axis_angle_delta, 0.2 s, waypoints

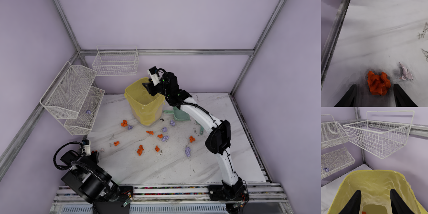R 508 129 341, 66 72 -20, 74 -67 -1, 43. L 212 473 18, 66 7 -75, 13 -99 2, 51. Camera -127 61 904, 63 -1 -78, -1 -100 0

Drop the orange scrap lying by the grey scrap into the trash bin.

right position: 0.0 0.0 0.0; rotation: 0.72 -0.50 0.48 0.2; gripper: 4.3
left position: 0.7 0.0 0.2; rotation: 0.43 -0.89 -0.16 2.7; gripper: 5.1
